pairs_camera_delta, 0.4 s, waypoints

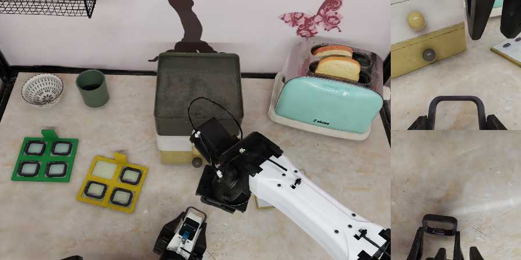R 44 151 771, -17 45 88, 93 36 -1, 23. L -7 209 810, 38 -60 70, 89 44 -10, 49. Camera 867, 2 -54 -84

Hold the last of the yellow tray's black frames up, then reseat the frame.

R: position x=+4 y=-20 z=+19 rotation rx=+17.3 ry=+1.8 rz=-5.2 grip=+1 | L: position x=-52 y=-27 z=+17 rotation rx=-4.6 ry=-1.4 rz=-1.5 grip=-15
